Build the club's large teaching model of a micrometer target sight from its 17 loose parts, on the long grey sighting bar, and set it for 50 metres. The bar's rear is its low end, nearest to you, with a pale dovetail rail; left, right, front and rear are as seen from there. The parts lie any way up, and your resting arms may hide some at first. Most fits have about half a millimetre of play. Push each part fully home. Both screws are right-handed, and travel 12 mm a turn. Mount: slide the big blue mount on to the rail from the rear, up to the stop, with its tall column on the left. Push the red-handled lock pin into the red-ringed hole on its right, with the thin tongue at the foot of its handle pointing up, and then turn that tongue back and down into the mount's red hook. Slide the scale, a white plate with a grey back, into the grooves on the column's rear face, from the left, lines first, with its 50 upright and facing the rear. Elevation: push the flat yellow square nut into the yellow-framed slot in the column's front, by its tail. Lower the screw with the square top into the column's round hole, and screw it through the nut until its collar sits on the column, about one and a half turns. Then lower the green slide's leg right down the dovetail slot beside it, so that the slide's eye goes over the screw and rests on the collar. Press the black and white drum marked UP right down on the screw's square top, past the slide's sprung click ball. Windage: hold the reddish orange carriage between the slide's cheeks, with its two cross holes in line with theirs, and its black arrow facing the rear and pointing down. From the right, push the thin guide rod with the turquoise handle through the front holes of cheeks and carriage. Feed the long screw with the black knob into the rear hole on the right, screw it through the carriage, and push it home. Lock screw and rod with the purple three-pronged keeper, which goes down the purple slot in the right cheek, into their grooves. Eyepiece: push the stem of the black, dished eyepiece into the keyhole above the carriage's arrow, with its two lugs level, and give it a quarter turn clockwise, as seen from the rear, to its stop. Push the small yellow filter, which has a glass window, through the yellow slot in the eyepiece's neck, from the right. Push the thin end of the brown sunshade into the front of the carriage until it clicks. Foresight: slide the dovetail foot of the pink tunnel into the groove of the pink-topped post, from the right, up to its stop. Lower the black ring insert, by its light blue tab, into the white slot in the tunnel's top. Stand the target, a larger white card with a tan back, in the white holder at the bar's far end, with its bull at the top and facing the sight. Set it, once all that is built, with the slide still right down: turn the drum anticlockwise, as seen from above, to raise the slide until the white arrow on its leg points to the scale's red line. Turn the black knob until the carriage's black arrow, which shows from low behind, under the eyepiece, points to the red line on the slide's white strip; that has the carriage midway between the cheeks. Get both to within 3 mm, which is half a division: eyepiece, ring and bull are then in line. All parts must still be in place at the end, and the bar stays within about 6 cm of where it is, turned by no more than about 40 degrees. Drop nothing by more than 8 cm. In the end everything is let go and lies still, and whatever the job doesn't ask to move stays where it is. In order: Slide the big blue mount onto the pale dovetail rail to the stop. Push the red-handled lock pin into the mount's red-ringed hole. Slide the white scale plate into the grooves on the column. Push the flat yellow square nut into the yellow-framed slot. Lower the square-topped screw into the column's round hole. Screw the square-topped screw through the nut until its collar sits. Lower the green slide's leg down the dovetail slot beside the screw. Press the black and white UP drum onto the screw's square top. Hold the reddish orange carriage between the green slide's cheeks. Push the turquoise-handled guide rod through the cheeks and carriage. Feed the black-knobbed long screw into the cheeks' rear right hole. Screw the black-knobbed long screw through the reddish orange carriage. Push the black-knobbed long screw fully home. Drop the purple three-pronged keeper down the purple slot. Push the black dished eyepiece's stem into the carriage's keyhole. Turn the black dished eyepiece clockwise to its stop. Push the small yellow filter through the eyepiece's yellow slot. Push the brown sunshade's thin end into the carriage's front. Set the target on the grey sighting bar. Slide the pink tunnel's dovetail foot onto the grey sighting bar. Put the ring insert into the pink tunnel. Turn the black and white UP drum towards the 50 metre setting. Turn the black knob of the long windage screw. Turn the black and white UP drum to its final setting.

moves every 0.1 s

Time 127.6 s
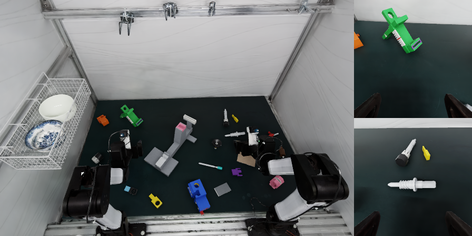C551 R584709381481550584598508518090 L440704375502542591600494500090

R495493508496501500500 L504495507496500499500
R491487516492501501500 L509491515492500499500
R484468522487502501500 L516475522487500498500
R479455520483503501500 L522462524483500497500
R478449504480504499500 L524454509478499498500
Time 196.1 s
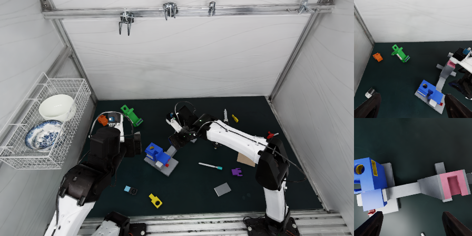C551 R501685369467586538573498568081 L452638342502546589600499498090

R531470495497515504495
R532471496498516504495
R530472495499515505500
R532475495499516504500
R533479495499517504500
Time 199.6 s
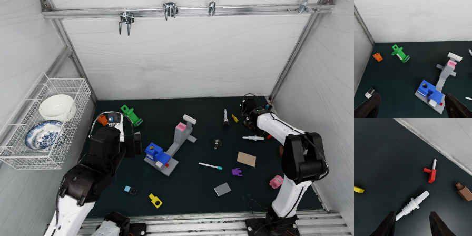C551 R605696391552576539566494425046 L452638342502546589600499498090

R523519494506515500500
R522519494506515500500
R517517494506513500500
R513516494506511500500
R509513495505509500500
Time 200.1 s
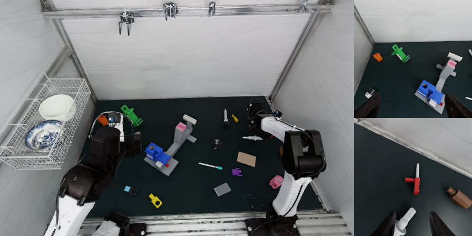C551 R618704389560573532550497413046 L452638342502546589600499498090

R505511496504507501500
R499507498503504501500
R496507497503502501500
R495507497502502501500
R496509497
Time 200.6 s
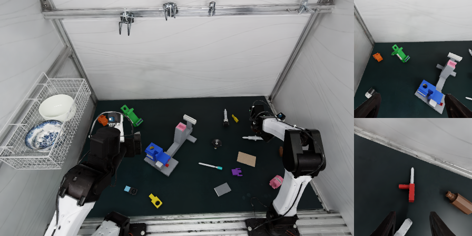C551 R622706389563572530544499410046 L452638342502546589600499498090

R497509498
R497508498501502501500
R496508497
R493507497
R491505498
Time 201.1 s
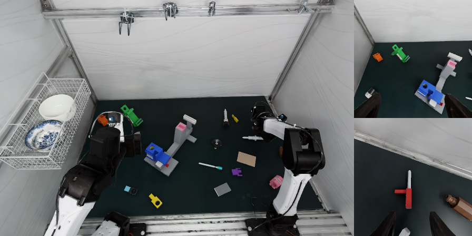C551 R625708389564571529542499409046 L452638342502546589600499498090

R490503497
R490503497
R489503497
R489503496
R490503497
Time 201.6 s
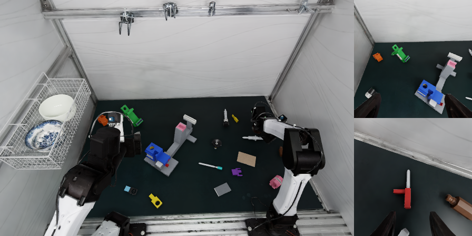C551 R625709388564572528541499409046 L452638342502546589600499498090

R492501498
R493499500
R494497501
R497497500
R499497500
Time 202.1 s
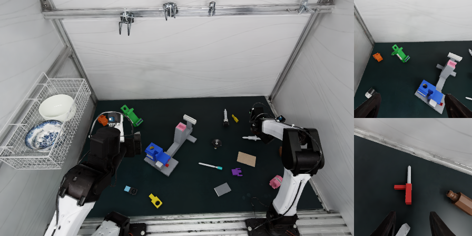C551 R623710388563572529542500409046 L452638342502546589600499498090

R500497500
R500497500
R500497500
R500497500
R500497500
R500497500
R500498501
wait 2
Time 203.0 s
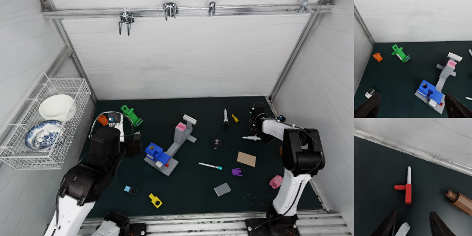C551 R623709388563572529542500409046 L452638342502546589600499498090

hold
R500504502501500498500
R500507504502500496500
R502511506503500494500
R503513507503500492500
R505515508503501490500
R506519508502501489500
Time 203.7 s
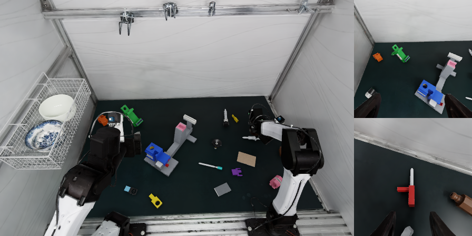C551 R623711390566568532542503409046 L452638342502546589600499498090

R507520507502501488500
R507519506502501488500
R506513505502501490500
R507511505501501493500
R508510504500501495500
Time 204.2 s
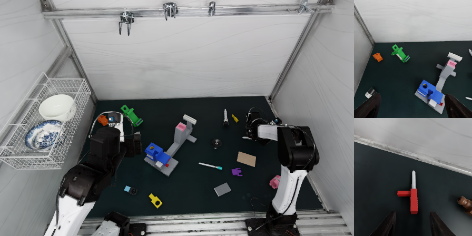C551 R624714391571561534542503409046 L452638342502546589600499498090

R509512503499501496500
R509513501498501496500
R509514502498501496500
R512514502498501496500
R511513501498501497500
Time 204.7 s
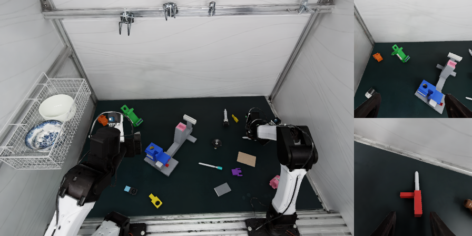C551 R625715393571560535543503410046 L452638342502546589600499498090

R510512500498502497500
R508511499498501497500
R506511499498501497500
R506511499498501497500
R506511498498502497500
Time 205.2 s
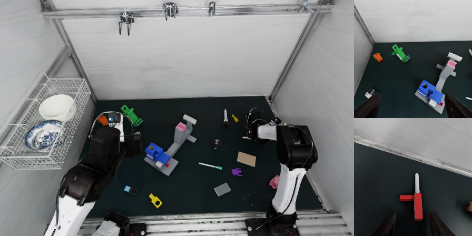C551 R626716393572560536543503410046 L452638342502546589600499498090

R506510497498502498500
R505505498
R503504497
R501504497
R499504497
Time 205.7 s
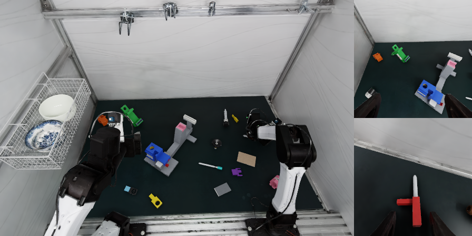C551 R627717393574558535541503409046 L452638342502546589600499498090

R499504497
R499504498
R499504498
R499504498
R499504497
R499504497
R499503498
R499503498
R499503498
R499503498
R499503498
R499503498
R499503498
R499503498
R499503498
R499503498
R499503498499499500460
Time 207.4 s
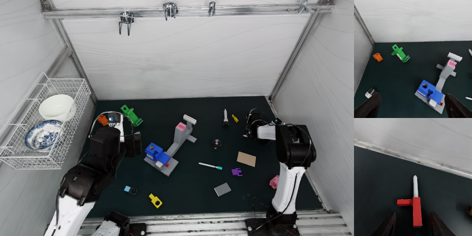C551 R627717394574558535541503409036 L452638342502546589600499498090

R499502498499499500460
R499504496497499500474
R499504496497499500491
R499504496497499500491
R499504496498499500491
R499504496
R499504496
R499504496
R499504496
R499504496
R499504496
R499504496
R499504496
R499504496
R499504496
R499504496
R499504496
R499504496
R496493496 L505510500496502498500
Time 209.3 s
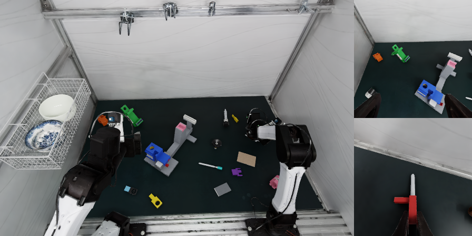C551 R627717394574558535541503409010 L452638342502546589600499498090

R494481496 L511519499491503497500
R487469497500497502491 L518533497485504496500
R481457501504496504491 L522544494480504496500
R480454507508496504491 L519541493481504497500
R471449516515493506491 L516542489480503497500
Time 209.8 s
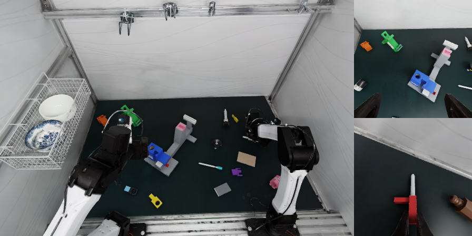C551 R624715388571564529544492411010 L458647342508558581600494494090

R465444523521492509491 L516541485479502497500
R466444526523493509491 L515539485481502497500
R463444525525491511491 L514540482479501498500
R460447523524490512491 L512541479478500498500
R465451521523491511491 L511535481480500499500
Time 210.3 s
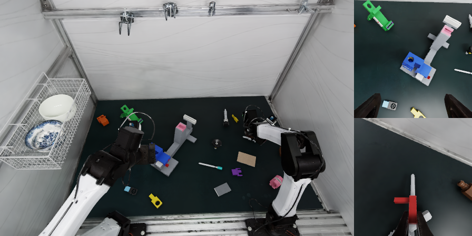C551 R612709389559570540555502416010 L464659338512574566599489493090

R461449523524490512491 L507530481483499499500
R458448521524489514491 L505526482485499500500
R464450521523491512491 L503521485488499500500
R460448521524489514491 L501516488491499501500
R457448519525487515491 L499511491494499501500
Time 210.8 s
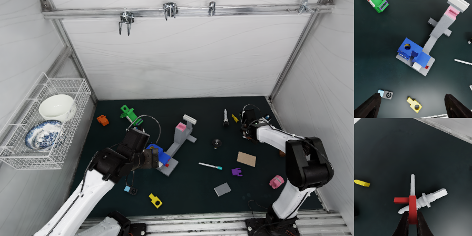C551 R598704388541575552565516426010 L467666334514582556599487495090

R463451518523490513491 L499509493495500501500
R459448519524488514491 L499509494496500501500
R455446519525486515491 L498508494496500502500
R462449518524489513491 L498507495496500502500
R458448517524486514491 L499504496
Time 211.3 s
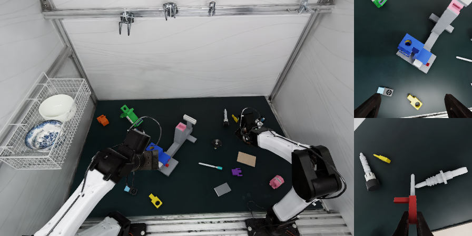C551 R585702384521578559572528437010 L467668333513584553599488496090

R455447516524484515491 L500502498
R462449516523487513491
R458447515524485514491
R454446514525484516491
R462448514523487513491
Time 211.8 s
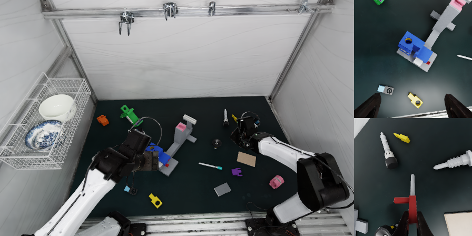C551 R575701380503577563577539449010 L467669332512585552599488496090

R458447512524485515491
R454446511524483516491
R461448512523486514491
R457447510524484515491
R454446509525482516491
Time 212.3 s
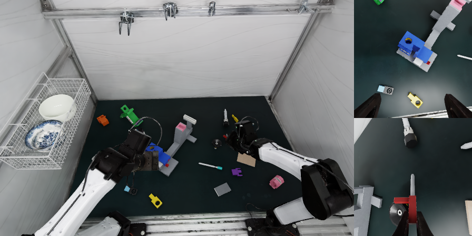C551 R564701375483575564579549463010 L467669332512585552599488496090

R449448502524479518491
R445447500525477519491
R445446499525476520491
R444448497525476521491
R444451494523475521491
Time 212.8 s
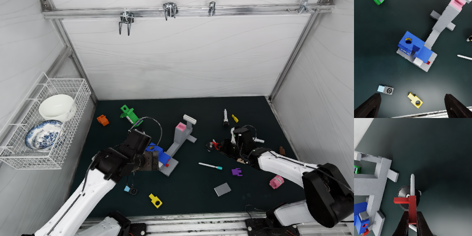C551 R550702367457569559577562484010 L467669332512585552599488496090

R444452492523475522491
R445452491522475522491
R446452491522475523491
R447455491522475523491
R449458489521475523491
